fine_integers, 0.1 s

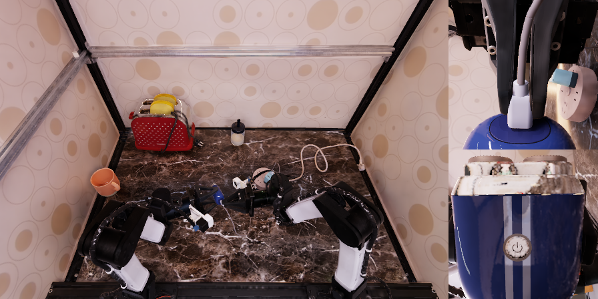R 250 53 157, -14 99 -1, -26 -5 -97, 9. L 281 93 147, 37 -93 -4, -26 -6 -96, 55. Camera -124 62 885, 64 0 -77, 0 -100 1
24977,5259,15734,-15917,961,3170,886,28116,9259,14679,-7043,20936,-21202,5505

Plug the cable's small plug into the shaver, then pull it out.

21298,4975,16842,-15862,-228,3748,0,30662,10772,14360,-8311,19970,-20409,1418
